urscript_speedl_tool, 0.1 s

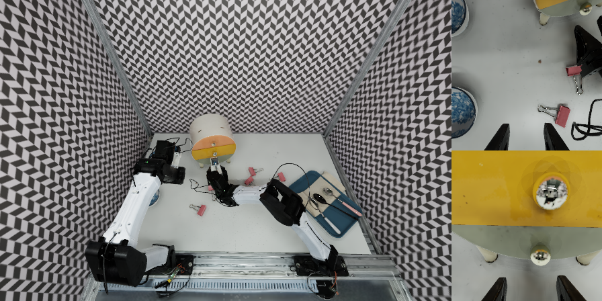R -66 808 533, -21 32 92, 97 -2 23, 46. L -211 673 400, 4 91 42, 99 1 -10, 31. Camera 880, -1 78 63, 100 1 0

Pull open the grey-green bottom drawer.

speedl(in_tool([-0.008, 0.001, 0.007, -0.04, 0.00, -0.02]), a=5) # right
rq_move(129) # right
speedl(in_tool([0.000, 0.000, 0.000, 0.00, 0.00, 0.00]), a=5) # left
rq_move(170) # left
